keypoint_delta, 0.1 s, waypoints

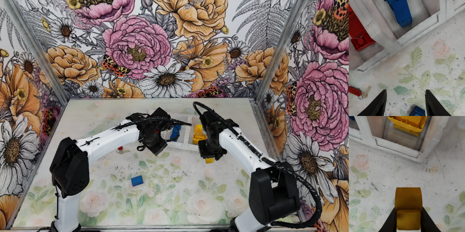R 144 762 443, -3 98 19, 99 0 14, 30. L -79 769 490, 11 95 28, 71 12 -69, 53. Camera 885, 0 76 65, 100 0 0

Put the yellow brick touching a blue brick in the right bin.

R489485600545498517485498498 L434532440477502422530518468
